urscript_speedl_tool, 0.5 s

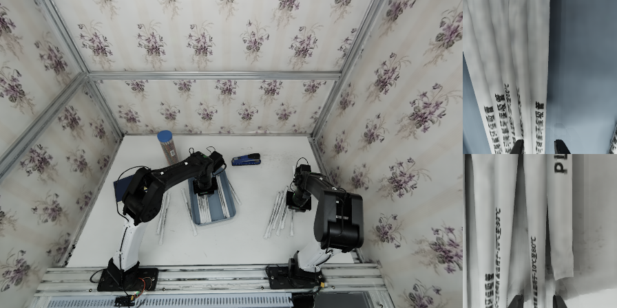R 290 846 395, 0 100 1, 97 0 -24, 19. L -104 831 453, -1 100 -2, 98 1 22, 20. Camera 861, 1 76 65, 100 -1 0

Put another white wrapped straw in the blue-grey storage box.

speedl(in_tool([-0.001, 0.000, -0.002, 0.00, 0.00, -0.01]), a=5) # right
rq_move(236) # right
speedl(in_tool([-0.006, -0.162, -0.083, 0.00, -0.01, 0.22]), a=5) # left
rq_move(196) # left
